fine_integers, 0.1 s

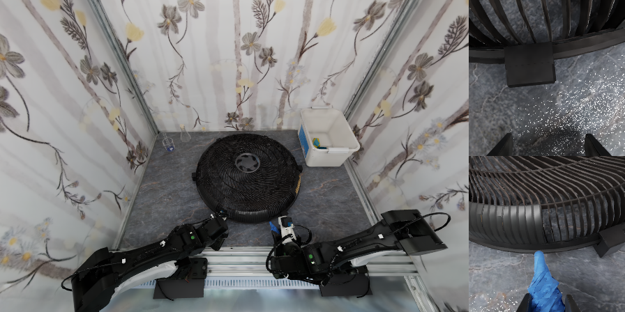R 107 -75 75, 78 26 -57, 23 -96 -13, 27. L 131 171 23, 41 -23 -88, -55 -83 -4, 60. Camera -127 88 870, 62 0 -78, -3 -100 -2
10725,-7512,7527,-25945,-2105,-13155,2656,13109,17099,2268,28236,-8667,7254,5974

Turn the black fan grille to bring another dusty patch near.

10737,-7504,7538,-25949,-2109,-13157,0,14840,16811,3959,28247,-6521,8510,5988
